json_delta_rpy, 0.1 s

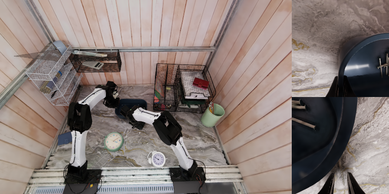R 316 -21 22, 22 -16 -96, -52 -86 2, 20. L 461 161 54, 12 -18 -98, -6 -98 18, 5. Camera -119 -63 882, 63 -1 -77, -2 -100 -1

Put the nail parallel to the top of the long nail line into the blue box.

{"right": {"position": {"x": 0.0, "y": -0.3, "z": -0.1}, "grip": 0.24}, "left": {"grip": 0.00}}
